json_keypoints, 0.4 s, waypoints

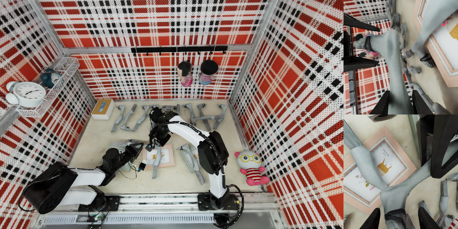R 286 16 137, 1 38 -92, 53 78 33, 54. L 273 105 110, 73 -64 -24, -7 29 -96, 29. Camera -128 -83 876, 64 1 -77, -1 -100 -2
{"right": {"points": [284.8, -29.7, 247.6, 266.2, -13.1, 124.5, 305.2, 44.9, 148.7]}, "left": {"points": [185.9, 181.6, 139.2, 271.8, 111.9, 86.5, 275.1, 97.8, 133.3]}}

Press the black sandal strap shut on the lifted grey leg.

{"right": {"points": [282.8, -29.4, 249.9, 262.9, -14.2, 126.9, 301.5, 44.4, 150.0]}, "left": {"points": [185.8, 181.3, 139.9, 272.4, 108.7, 97.4, 274.5, 100.9, 123.7]}}
